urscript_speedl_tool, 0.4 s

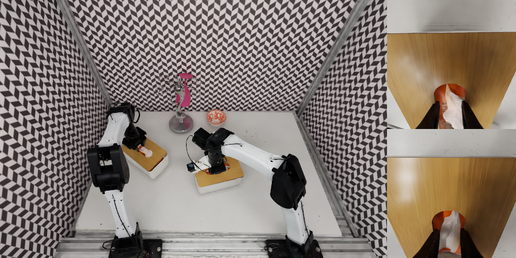R 80 779 410, 2 100 9, -24 -8 97, 28. L -268 775 527, 9 99 4, 62 -9 78, 28. Camera 890, -1 77 63, 100 1 0

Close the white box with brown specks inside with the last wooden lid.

speedl(in_tool([0.015, -0.008, 0.006, 0.06, 0.01, 0.01]), a=5) # right
rq_move(150) # right
speedl(in_tool([0.016, -0.009, 0.007, 0.06, 0.03, -0.01]), a=5) # left
rq_move(151) # left
